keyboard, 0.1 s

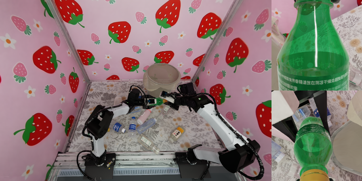R 204 628 421, -50 73 47, 35 -32 88, 29. L 137 697 464, 95 27 18, 2 52 -85, 57. Camera 883, -1 77 64, 100 1 0

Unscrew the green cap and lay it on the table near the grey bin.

R> d1 r1 i6 q9 l5 x18 L> x6
